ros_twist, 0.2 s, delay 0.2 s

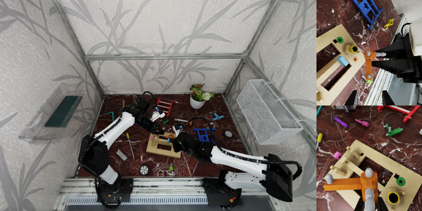R 224 -40 140, 60 45 -66, 43 -88 -20, 15. L 245 39 200, -17 -75 -64, -60 -44 67, 30. Camera -119 46 888, 64 1 -77, 0 -100 -1

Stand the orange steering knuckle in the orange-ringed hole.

right_twist: {linear: {x: 0.000, y: 0.000, z: 0.000}, angular: {x: 0.00, y: 0.00, z: 0.00}}
right_gripper: {position: 0.000}
left_twist: {linear: {x: -0.011, y: -0.048, z: -0.045}, angular: {x: -0.02, y: 0.05, z: 0.10}}
left_gripper: {position: 0.029}
